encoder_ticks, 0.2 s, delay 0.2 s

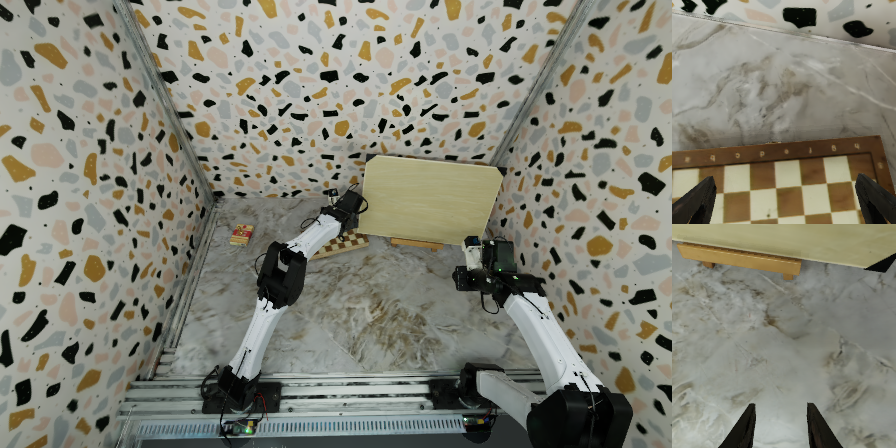R joints -5 62 49 -43 -2 -3, 281 -320 158, 56 0 -83, -1 -100 0, 36. L joints -32 140 124 -40 -27 -37, 548 48 92, 66 11 -74, 21 -98 4, 95. Camera -117 75 888, 63 -3 -77, -2 -100 2
1995,2750,2603,1557,2020,2010,36,1683,3646,3461,1595,1740,1629,95

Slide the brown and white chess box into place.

1994,2749,2603,1556,2021,2010,37,1693,3652,3458,1579,1696,1619,95
